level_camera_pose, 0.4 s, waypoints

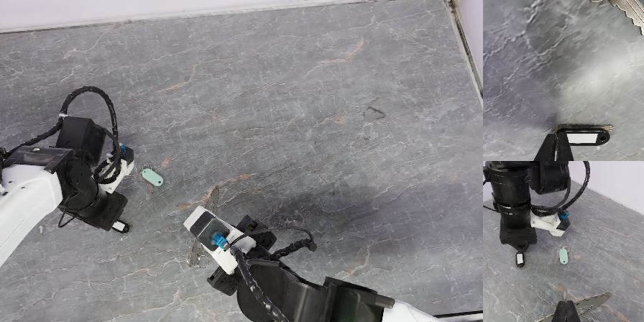R -55 550 92, -68 39 62, 65 -9 76, 2. L -260 715 140, -2 100 -6, 91 -1 -41, 2. Camera 741, 0 94 33, 100 0 0
R486638273432539562565491576002 L435679285498600494591499459002

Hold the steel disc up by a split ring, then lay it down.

R486638273432539562565491576000 L435679285498600494591499459017
